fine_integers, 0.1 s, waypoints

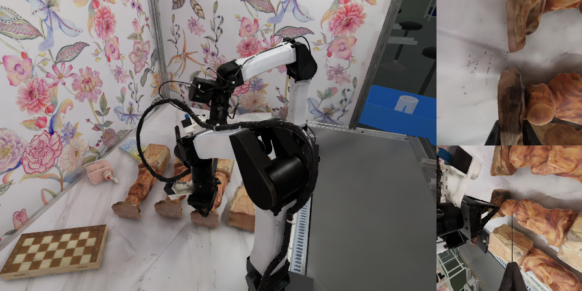R 246 -11 181, -10 61 -78, 20 -76 -62, 2. L 221 145 73, -2 -1 -100, 12 -99 0, 24. Camera 11 595 675, 28 -75 -59, -94 -34 -1
24628,-1098,18091,-24530,-2963,323,159,22119,14488,7316,31299,1912,-252,2386

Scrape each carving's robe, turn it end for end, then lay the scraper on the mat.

24870,-346,17729,-24492,-3138,348,0,22075,14504,7274,31296,1924,-251,0
